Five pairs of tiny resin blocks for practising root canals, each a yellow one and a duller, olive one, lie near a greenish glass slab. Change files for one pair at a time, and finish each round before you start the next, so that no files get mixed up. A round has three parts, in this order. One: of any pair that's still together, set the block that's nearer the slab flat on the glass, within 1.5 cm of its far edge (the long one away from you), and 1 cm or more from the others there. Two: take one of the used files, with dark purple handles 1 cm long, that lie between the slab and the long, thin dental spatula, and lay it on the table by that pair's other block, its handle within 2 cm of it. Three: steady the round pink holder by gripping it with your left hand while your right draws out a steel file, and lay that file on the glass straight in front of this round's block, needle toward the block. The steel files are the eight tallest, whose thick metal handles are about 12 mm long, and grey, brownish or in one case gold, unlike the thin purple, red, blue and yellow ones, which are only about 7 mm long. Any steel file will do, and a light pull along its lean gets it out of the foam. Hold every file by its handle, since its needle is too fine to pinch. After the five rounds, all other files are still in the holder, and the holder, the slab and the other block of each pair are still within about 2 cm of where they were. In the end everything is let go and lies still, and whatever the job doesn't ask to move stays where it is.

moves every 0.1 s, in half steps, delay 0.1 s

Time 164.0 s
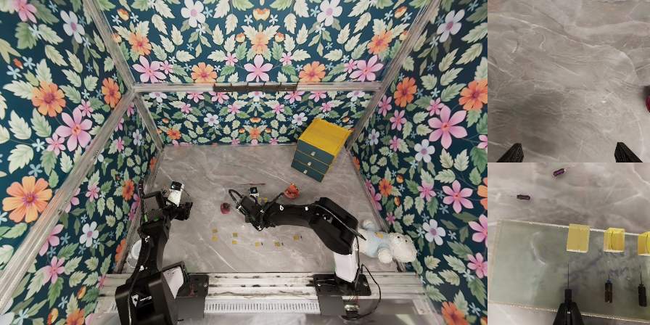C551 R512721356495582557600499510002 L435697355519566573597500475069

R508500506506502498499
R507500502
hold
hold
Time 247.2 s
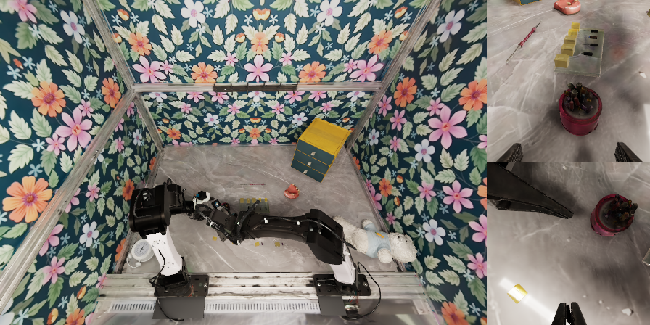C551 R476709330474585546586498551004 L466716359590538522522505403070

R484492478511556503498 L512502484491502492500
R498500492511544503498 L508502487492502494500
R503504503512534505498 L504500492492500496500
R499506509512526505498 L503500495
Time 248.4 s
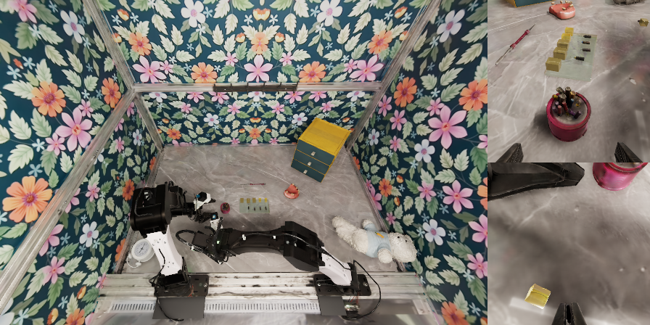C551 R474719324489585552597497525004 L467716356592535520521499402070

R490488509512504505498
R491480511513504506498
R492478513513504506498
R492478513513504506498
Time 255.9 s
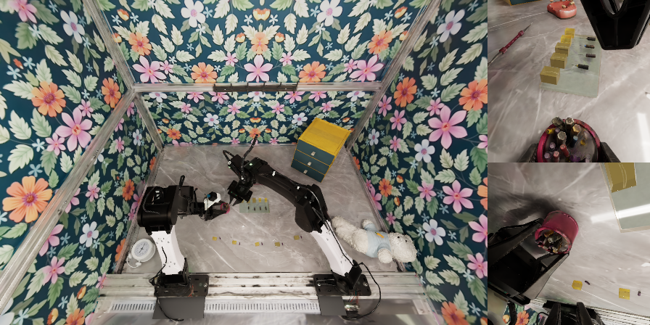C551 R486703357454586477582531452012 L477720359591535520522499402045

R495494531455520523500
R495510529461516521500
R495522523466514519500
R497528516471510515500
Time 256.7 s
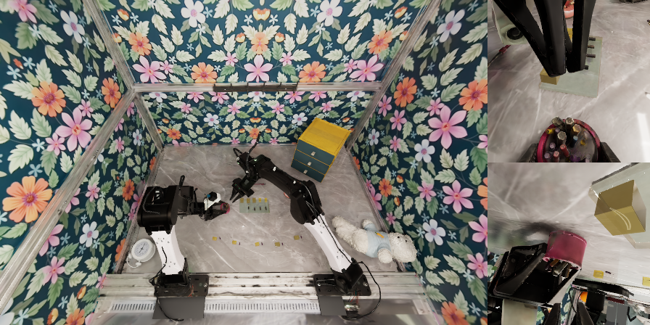C551 R485709362440571462571525434012 L477720359591535520522499402045

R483514499
R485514499
R482514495
R481516493
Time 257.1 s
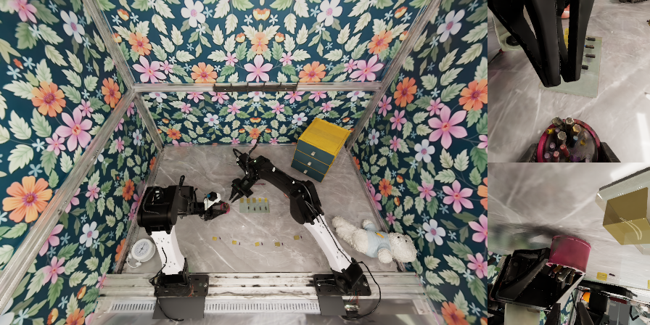C551 R484710362440570462571524433012 L477720359591535520522499402045

R484510497
R490506501
R494506502
R497504503
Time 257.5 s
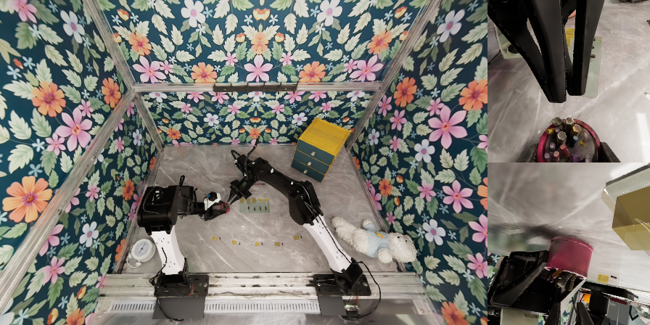C551 R483711361440570462571525434012 L477720359591535520522499402045

R497504503
R497502503
R497502503
R497504503
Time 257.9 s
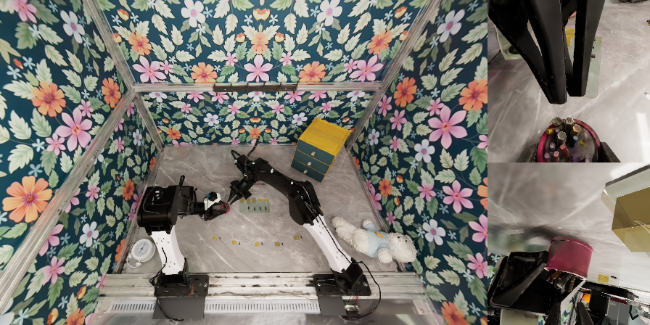C551 R483711361439570462571525434012 L477720359591535520522499402045

R499504503
hold
hold
R499496503
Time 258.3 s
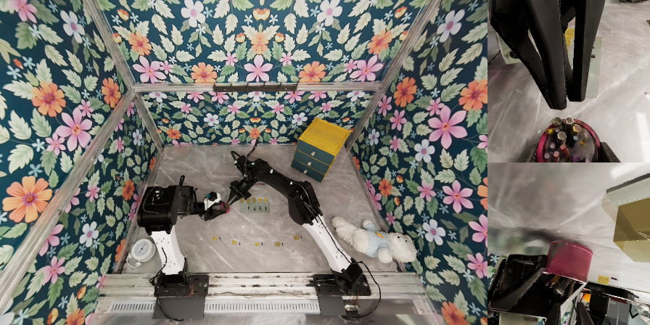C551 R482712361439569461571525433012 L477720359591535520522499402045

R499496503
R499496503
R499496503
hold
hold
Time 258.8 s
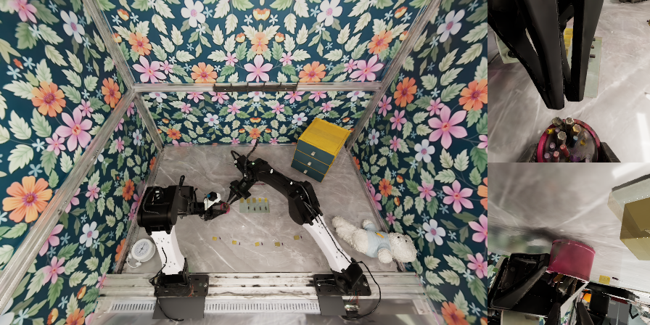C551 R482712361439569462570525434012 L477720359591535520522499402045

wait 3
R499506496
R496510493
R498510492
R498510492
R499506492
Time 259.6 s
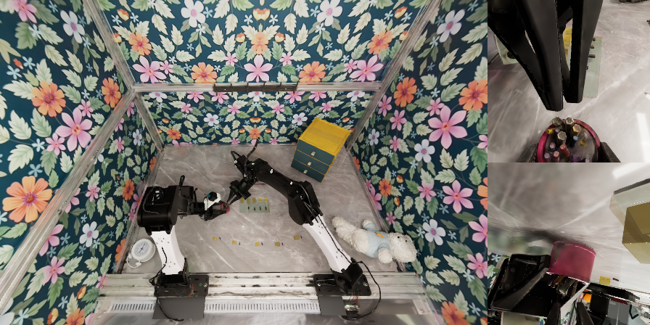C551 R482713361439569461570525434012 L477720359591535520522499402045

R498502494
R498502492
R499502492
R499502492
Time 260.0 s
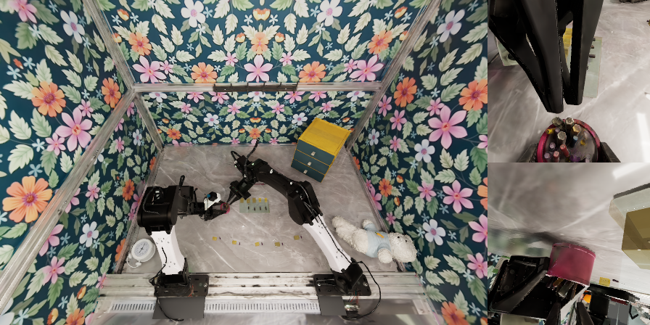C551 R482714361439569461570525434012 L477720359591535520522499402045

R499498496
R498492501
R499490503
R499490503
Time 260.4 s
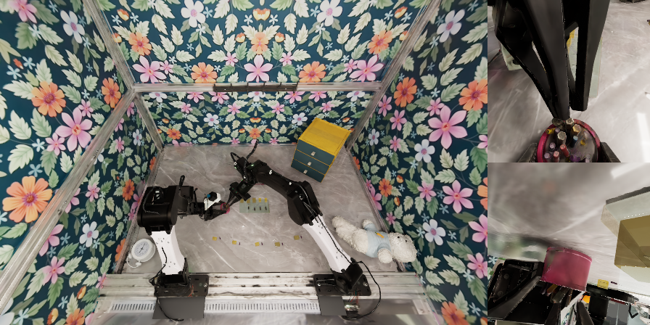C551 R482714360439569461571524434012 L477720359591535520522499402045

R499490503
R499490503
R499490503
R499490503
R499492503
R499492503
R499492503
R499492503
R501492502
R499492503
R499492503
R501496502
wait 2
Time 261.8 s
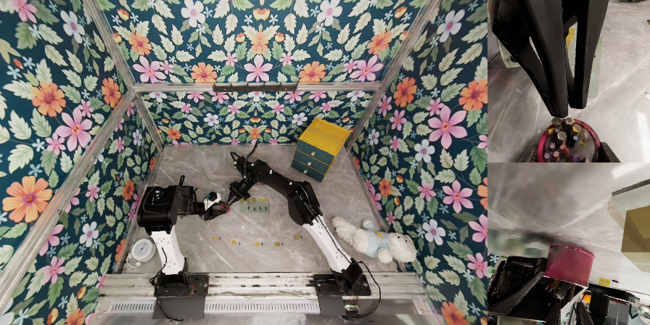C551 R481713360439569461570525434012 L477720359591535520522499402045

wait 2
R499502498
R499502496499500496500
R496506495
R492508494
R493514492
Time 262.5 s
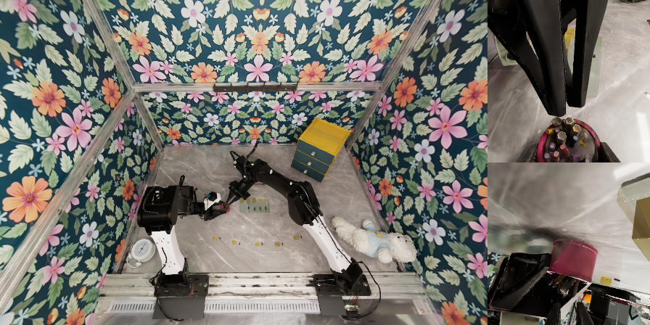C551 R481712360439569462570526434012 L477720359591535520522499402045

R494518494
R495516497
R497516499
R500518500
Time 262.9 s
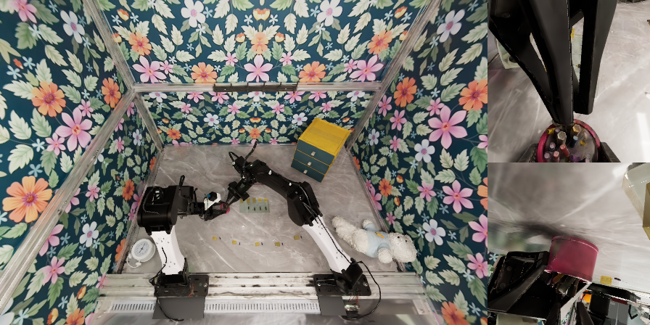C551 R480712359439569461571525434012 L477720359591535520522499402045

R500518500
R500518500
R500518500
R499516498
R499516498
R501518497
R501516497
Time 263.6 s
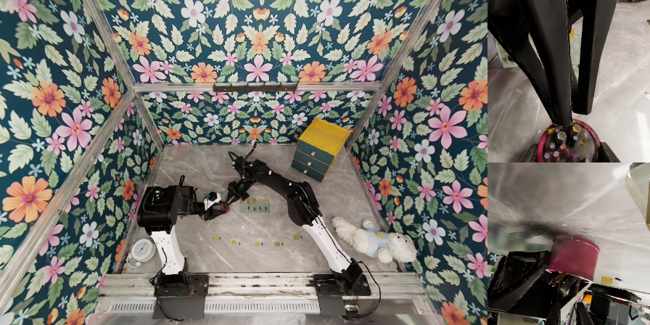C551 R480712359439570462571526434012 L477720359591535520522499402045

R502516499
R502516499
R502510499
hold
hold
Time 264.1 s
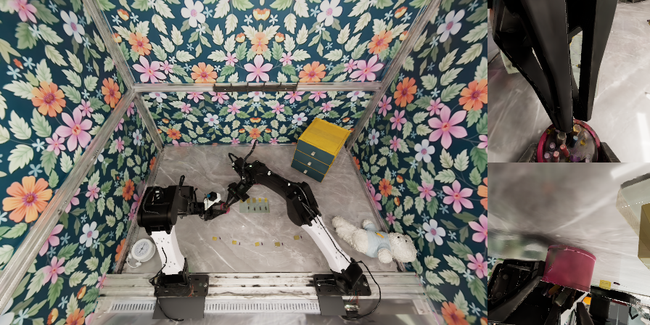C551 R480714359440570461571524434012 L477720359591535520522499402045

hold
R500498500500500500489
R500498500500500500489
hold
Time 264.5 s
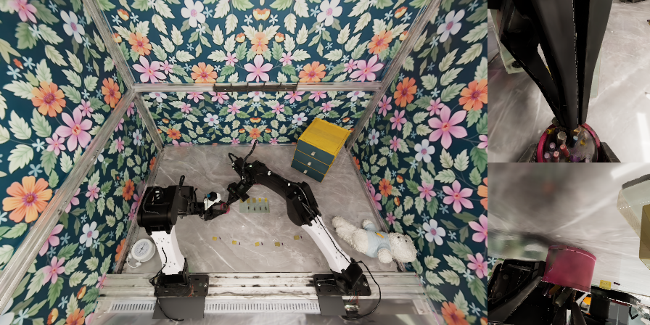C551 R480714359440570461571524434003 L477720359591535520522499402045

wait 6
R500494500
R500488500
R502480499
R502472499
R501468497
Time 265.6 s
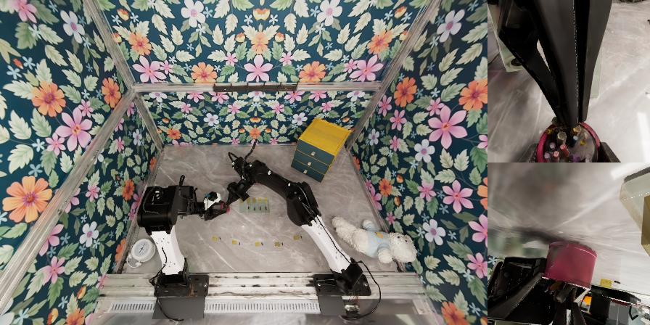C551 R480713360440570462571525434003 L477720359591535520522500402045

R503468497
R506478494
R506488492
R508498491494500496498
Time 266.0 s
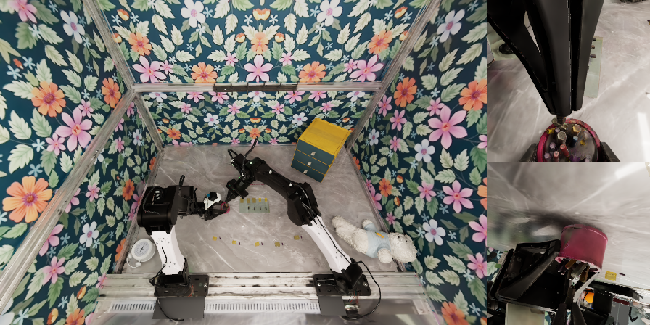C551 R479709361439570463570527434003 L477720359591535520522500402045

R506498492
R506498492
R506504492
R506506492
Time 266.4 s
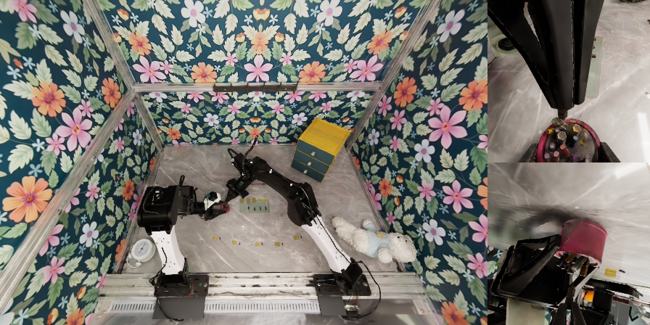C551 R479708360439570462571526434003 L477720359591535520522500402045

R504506494
R503506495
R501504497
R501504497
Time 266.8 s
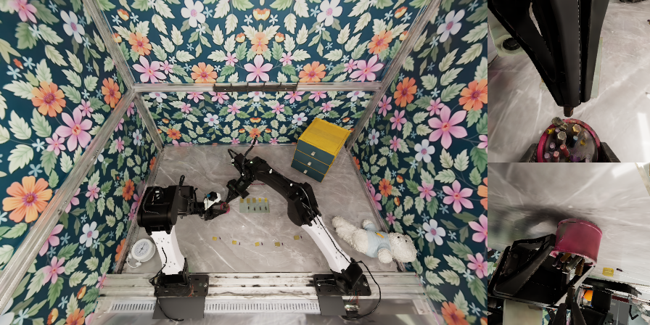C551 R480708360440570462571525434003 L477720359591535520522499402045

R501504497
R499504498
hold
hold
hold
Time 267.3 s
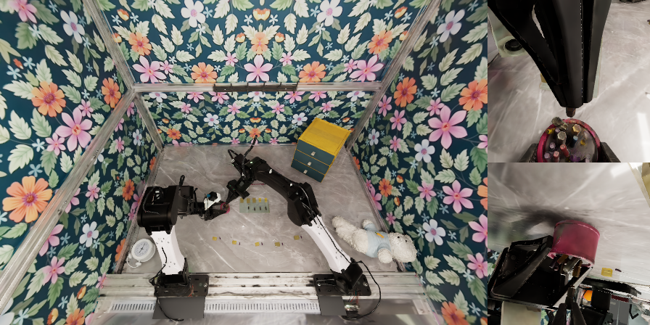C551 R480708359440570461571524434003 L477720359591535520522499402045

R512486505 L500502500500500500526
R525472511 L500502500500500500526
R528476508513494496498 L500502500500500500516
R522478503529486491498
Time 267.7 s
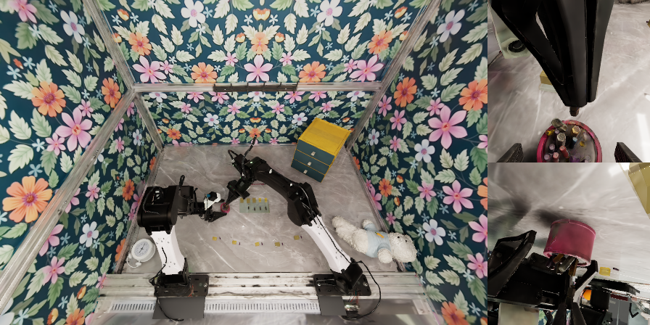C551 R481709358442571460572521434003 L478720359592535520521499402069

R519482507537482490498 L475486495
R520476508541482489498 L451470491
R515470508541480491498 L431454487
R517464507545478490498 L439436486494492506500
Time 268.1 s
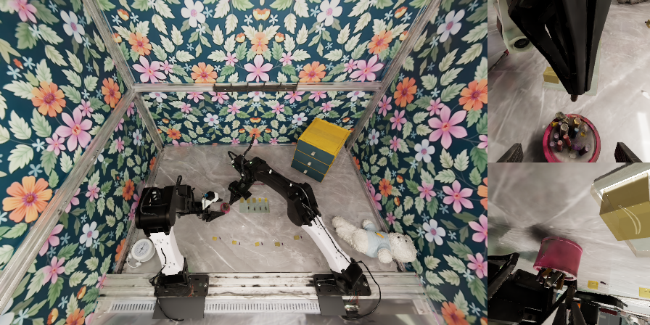C551 R484712359449578464577523440003 L473717359591535521522501402069

R520462508549478489498 L460428475485488511500
R518462509541482491498 L483446472482490510500
R517462513546482492498 L475472481478480517500
R514464519549480490498 L465502488469470522500
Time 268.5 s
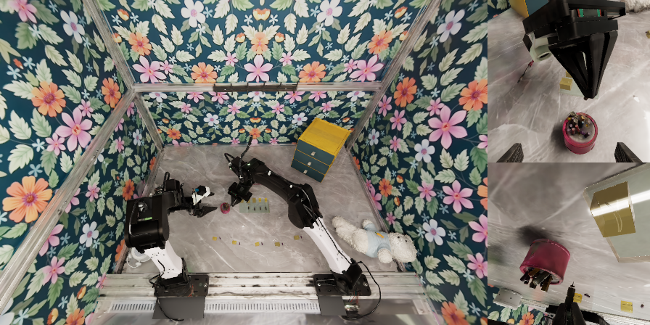C551 R486712358459587472584525452003 L467704359589537526526505404069

R516468518553476487498 L451510491467460527500
R513464521557474488498 L446508494467454529500
R514464523559474487498 L442510495469450527500
R515464527559474487498 L440510496470446524500
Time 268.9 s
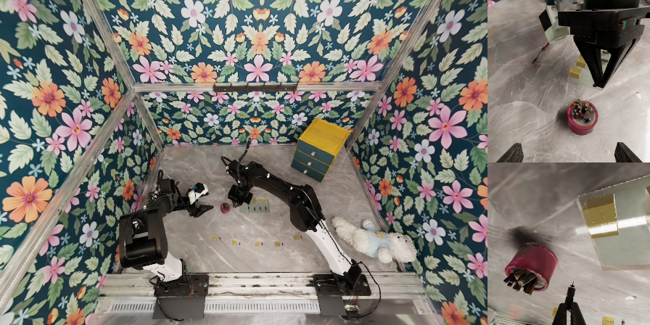C551 R489714356470594484591523466003 L462700358580549536541500409069

R514462531561474489498 L436510497473444521500
R513462534561474489498 L435506500476442518500
R513462534561476489498 L431504501480440517500
R507460536561476489498 L431506501484438516500
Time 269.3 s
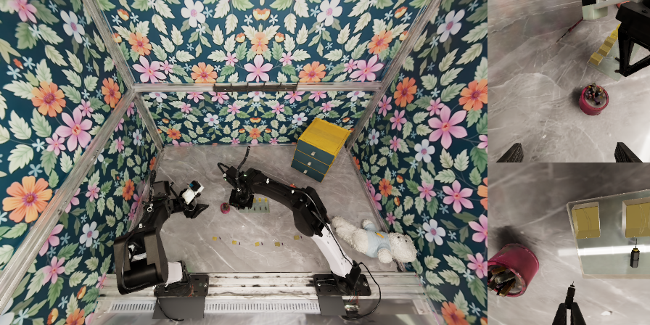C551 R493715355481598500597519482003 L455698357565559549562497421069

R508458537561476489498 L429506500487438512500
R506458538561474489498 L427506500488438510500
R508456537561476489498 L425506503492436509500
R506454540561476489498 L427506502496436508500
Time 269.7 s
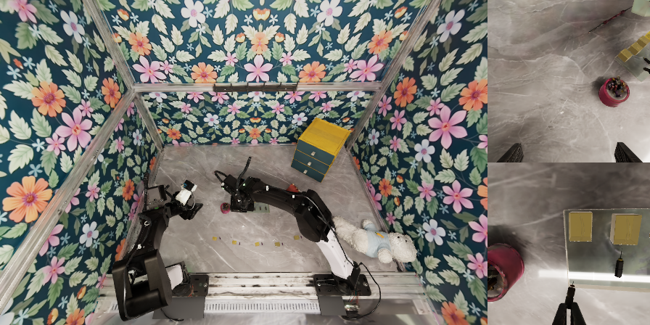C551 R496717355490597521600510501003 L446696355545564562582497443069

R505464541562476491498 L429508502498438507500
R503474541562478491498 L430504504500442506500
R498468539549484497498 L444504508500456506500
R488468542537492503498 L454504508499468504500
